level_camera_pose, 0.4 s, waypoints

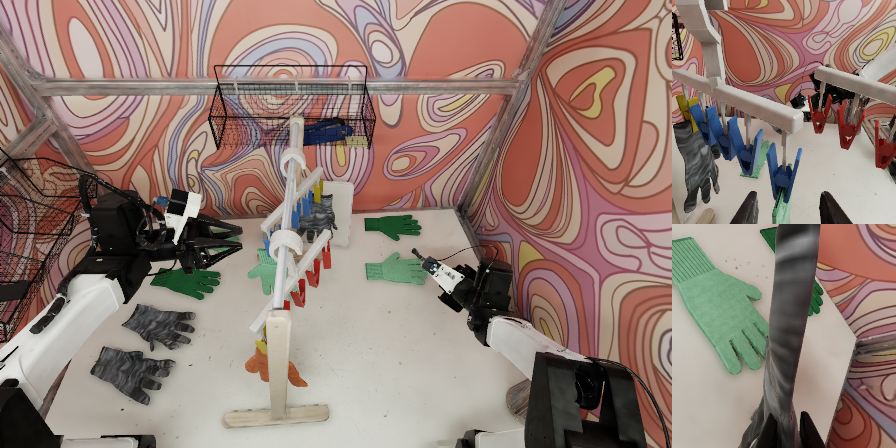R 293 684 461, -15 53 83, 59 -63 51, 15. L -174 465 386, 98 4 18, 18 -2 -98, 37. Camera 807, 2 74 68, 100 -3 0
R573671365485553583559437551015 L457616347598504518518498402037

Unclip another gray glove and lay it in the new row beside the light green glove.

R560680363490556582528422556000 L457616347598504518518498402038
